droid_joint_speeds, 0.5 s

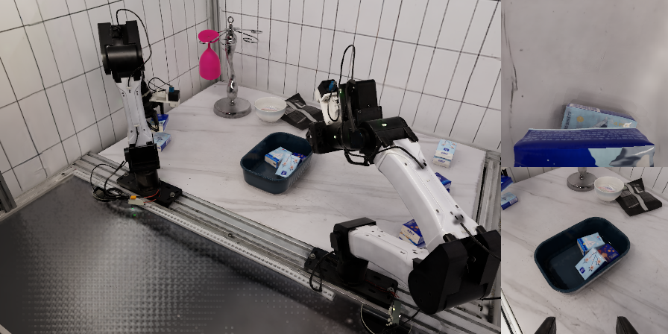R joints 48 29 45 -46 -2 -1, 144 -138 252, 55 67 -50, 77 -64 0, 41. L joints 46 90 61 -66 19 111, 206 438 81, 18 -30 -94, -90 -44 -3, 62. Camera -589 -391 718, 69 41 -59, 52 -86 1

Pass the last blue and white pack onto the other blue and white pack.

[0.00, 0.00, 0.00, 0.00, 0.00, 0.00, 0.53, 0.01, 0.05, -0.09, 0.14, -0.01, 0.00, 0.37]
